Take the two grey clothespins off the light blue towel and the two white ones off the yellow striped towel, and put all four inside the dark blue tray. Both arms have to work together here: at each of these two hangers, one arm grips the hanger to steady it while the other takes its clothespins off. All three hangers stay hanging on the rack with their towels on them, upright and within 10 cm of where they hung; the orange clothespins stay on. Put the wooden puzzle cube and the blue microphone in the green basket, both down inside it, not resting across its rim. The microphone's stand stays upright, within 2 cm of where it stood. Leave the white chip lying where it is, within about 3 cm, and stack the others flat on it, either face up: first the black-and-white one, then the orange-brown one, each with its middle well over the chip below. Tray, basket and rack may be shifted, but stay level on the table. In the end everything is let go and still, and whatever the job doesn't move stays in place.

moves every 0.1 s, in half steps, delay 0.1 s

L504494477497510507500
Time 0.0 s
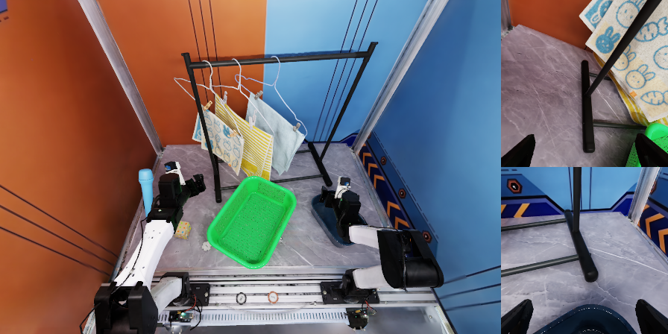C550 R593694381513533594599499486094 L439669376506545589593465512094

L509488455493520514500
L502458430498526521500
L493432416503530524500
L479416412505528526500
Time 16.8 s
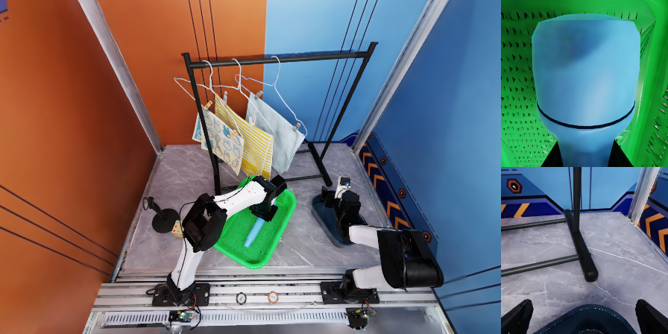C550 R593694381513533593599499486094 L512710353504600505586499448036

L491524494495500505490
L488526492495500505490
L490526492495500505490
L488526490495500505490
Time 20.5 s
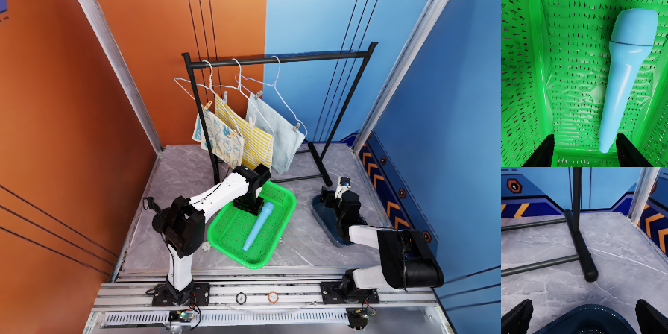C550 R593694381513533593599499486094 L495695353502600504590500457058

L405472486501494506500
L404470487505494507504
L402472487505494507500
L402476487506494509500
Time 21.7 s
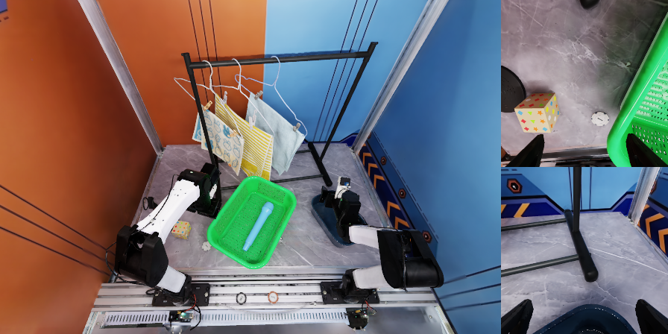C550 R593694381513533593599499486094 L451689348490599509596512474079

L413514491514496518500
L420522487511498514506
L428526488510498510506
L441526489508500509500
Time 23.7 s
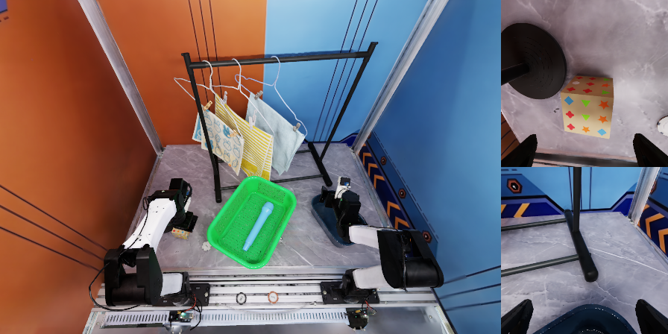C550 R593694381513533593599499486094 L426700340480598509596521482090

hold
hold
hold
hold
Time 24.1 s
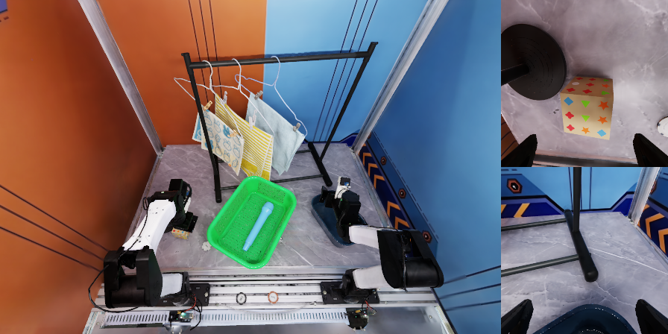C550 R593694381513533593599499486094 L426700340480597510596521482090

hold
L500520508502500500500
L497542517506502499500
L495560515
L493568514502502500500
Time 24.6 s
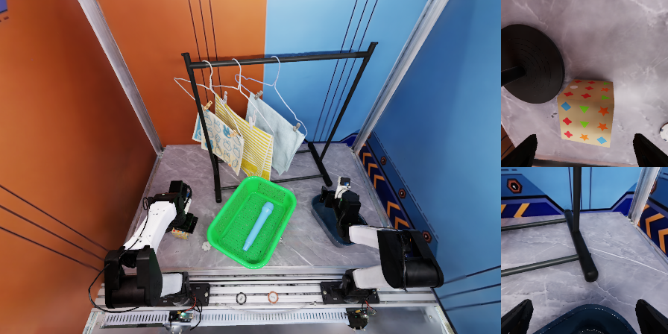C550 R593694381513533593599499486094 L425704340481597511596521482090

L493560514500502500493
L492550512498500500493
L494530511500500500486
L498516511500500500486
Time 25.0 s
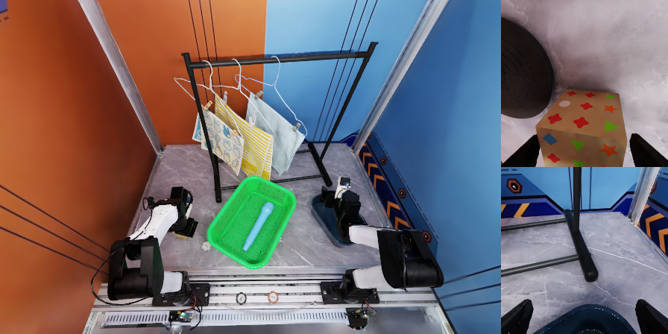C550 R593694381513533593599499486094 L424713340481598510596521482082

L500508508500502500486
L501506504500502500486
L500506502498500500486
L500506500498500500486
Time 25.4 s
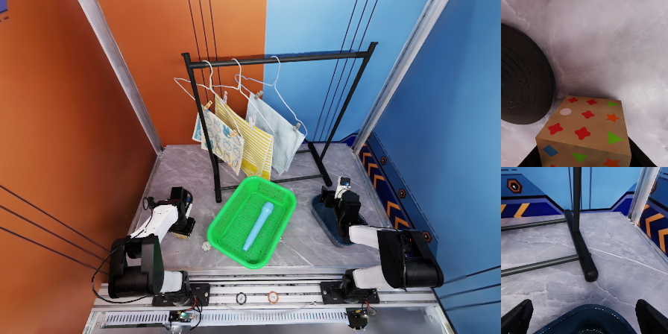C550 R593694381513533593599499486094 L424714342481597511596521482062

L500506500498500500486
L500506500498500500493
L500506500498500500493
L504492489494500499493
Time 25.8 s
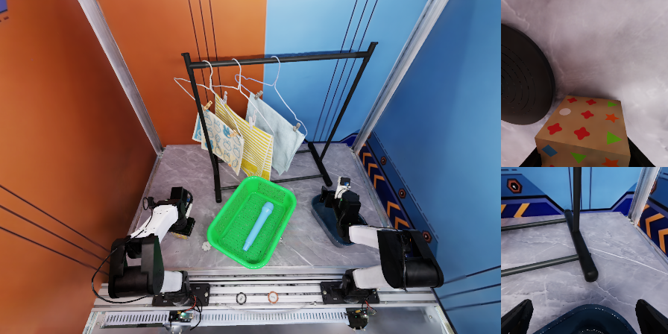C550 R593694381513533593599499486094 L424714342481597512596521482061

L508478478490498500490
L511454475490498500490
L514430477492498500490
L517402495502498500490
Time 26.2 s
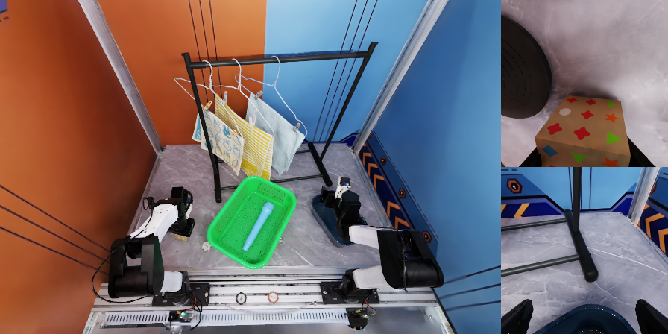C550 R593694381513533593599499486094 L425712339481598507596520481061

L517388505510500500490
L515416501508498500490
L509450492
L503478485
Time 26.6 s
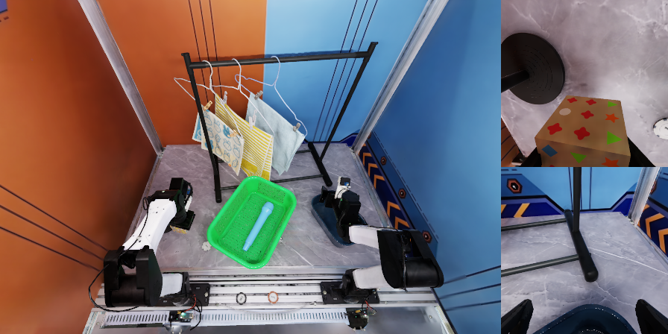C550 R593694381513533593599499486094 L427699342481597512596521481061

L502484487
L501484494
L502482500
L501484504
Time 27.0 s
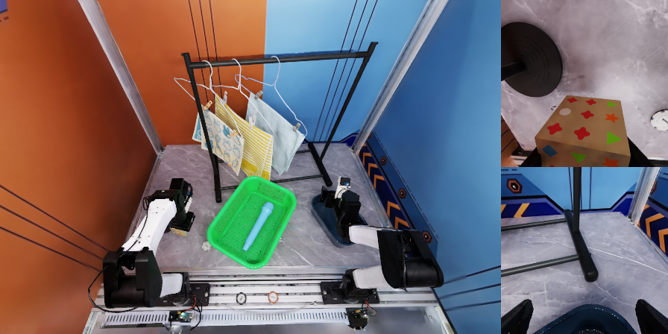C550 R593694381513533593599499486094 L427699340481598509596520481061

L501488506
L498496502
hold
hold
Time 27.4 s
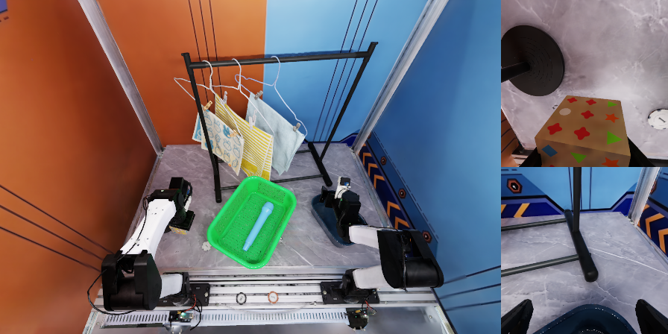C550 R593694381513533593599499486094 L427697340481598511596520482061

L506490499502492498490
L511480496504482497490
L518470496505472495490
L521466494507466493490
L540464496506466491490
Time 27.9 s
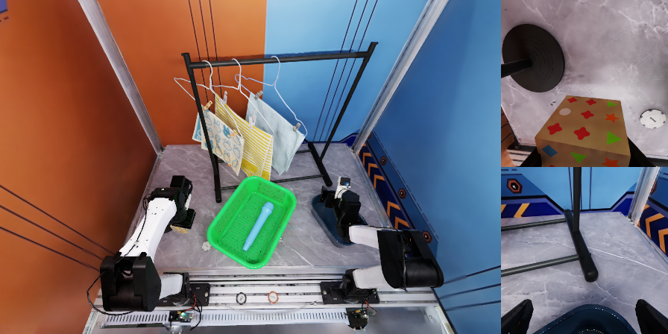C550 R593694381513533593599499486094 L429694340482598512598520490061

L561462500507470486490
L572462502507474486490
L576468503507474484490
L578474501505474485490
